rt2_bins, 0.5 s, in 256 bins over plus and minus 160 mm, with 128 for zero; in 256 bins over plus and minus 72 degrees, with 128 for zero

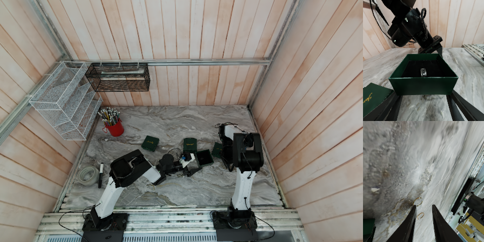R 251 -327 26, -50 -14 -85, -82 -24 52, 31. L 274 -147 66, 26 -96 -11, -96 -25 -9, 79. Camera -116 -65 913, 63 0 -78, -1 -100 -1

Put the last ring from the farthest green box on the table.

0 137 134 174 128 116 128 169 128 128 128 128 128 128 51
